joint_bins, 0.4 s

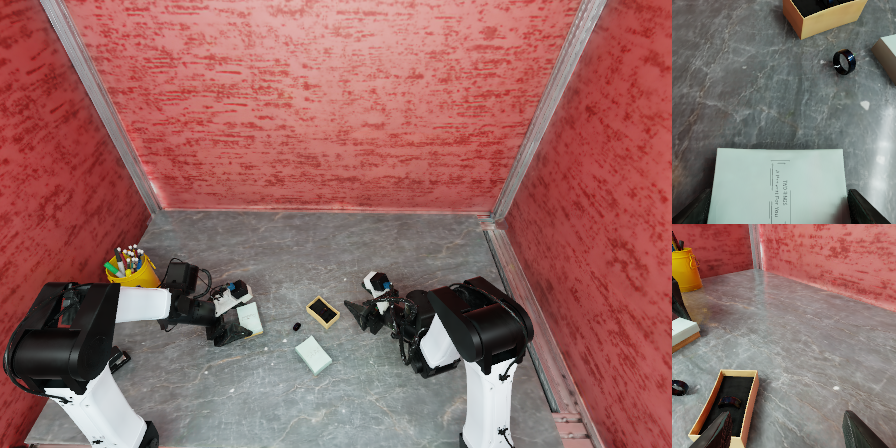R joints 18 115 27 78 -31 -4, 364 -94 83, 63 75 -17, 77 -64 0, 63. L joints 1 101 44 -11 44 59, 325 190 30, 26 -69 -68, -93 -37 2, 79. Camera -117 -52 815, 71 1 -71, 2 -100 0

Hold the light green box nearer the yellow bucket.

128 128 128 128 128 128 170 128 115 127 129 128 128 203
